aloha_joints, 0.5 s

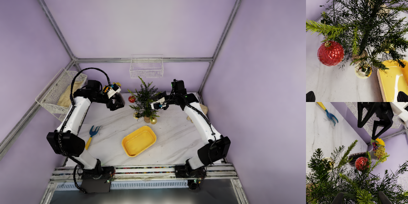R joints 17 87 92 -45 -50 -92, 326 -60 353, 23 88 -42, 59 22 78, 36. L joints -4 96 101 -64 47 44, 373 158 304, 29 -75 -60, -90 -43 9, 90. Camera -130 -55 899, 64 -1 -77, -2 -100 0
[-0.070, 1.681, 1.759, -1.117, 0.812, 0.762, 0.98, 0.294, 1.519, 1.603, -0.777, -0.879, -1.602, 0.39]

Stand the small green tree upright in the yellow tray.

[-0.029, 1.610, 1.679, -1.003, 0.739, 0.677, 1.00, 0.329, 1.532, 1.583, -0.693, -0.832, -1.556, 0.00]
